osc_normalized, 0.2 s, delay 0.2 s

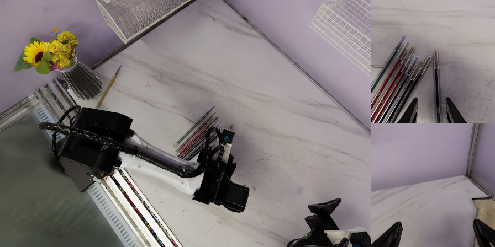R 425 -312 121, 97 -17 -15, -19 -98 -7, 92. L 307 32 70, 66 30 -69, 45 -89 3, 31. Camera 139 -3 779, 19 23 -96, 77 -64 0

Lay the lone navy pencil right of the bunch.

[0.000, 0.000, 0.000, 0.000, 0.000, 0.000, -1.00, -0.006, -0.021, -0.007, -0.007, 0.006, 0.012, 0.35]
